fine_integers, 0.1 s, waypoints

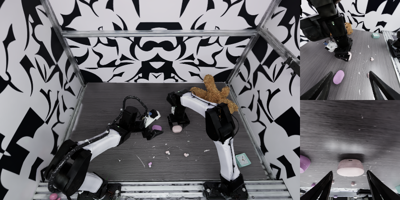R 337 -108 38, -22 -2 -98, 13 -99 -1, 76. L 281 20 161, 27 -87 -42, -95 -30 2, 85. Camera -115 73 879, 62 -1 -78, -1 -100 1
33727,-10768,3751,31088,2066,-3418,7587,28127,2032,16143,17935,-12923,11232,8533

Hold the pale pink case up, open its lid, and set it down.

33654,-10944,3451,30972,2113,-3411,7516,28117,2033,16153,17929,-12956,11298,8518
